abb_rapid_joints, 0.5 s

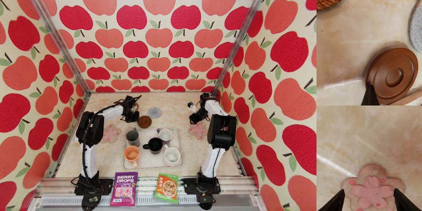R joints -8 113 87 -57 -9 -39, 397 -329 63, 13 14 -98, 54 -84 -5, 77. L joints -20 122 90 -41 15 -24, 422 97 26, 17 -34 -92, -1 -94 35, 0. Camera -126 -50 868, 64 -1 -77, -1 -100 1
T_ROB_R: MoveAbsJ [-7.5,112.7,86.7,-57.3,-9.1,-39.4], vmax, fine, tool0;
T_ROB_R: g_MoveTo 77.3;
T_ROB_L: MoveAbsJ [-20.5,121.8,89.7,-40.6,15.0,-24.3], vmax, fine, tool0;
T_ROB_L: g_MoveTo 0.0;

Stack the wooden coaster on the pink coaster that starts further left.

T_ROB_R: MoveAbsJ [-7.6,111.0,87.5,-57.1,-8.9,-39.4], vmax, fine, tool0;
T_ROB_R: g_MoveTo 77.7;
T_ROB_L: MoveAbsJ [-20.3,121.7,91.4,-44.8,15.2,-24.2], vmax, fine, tool0;
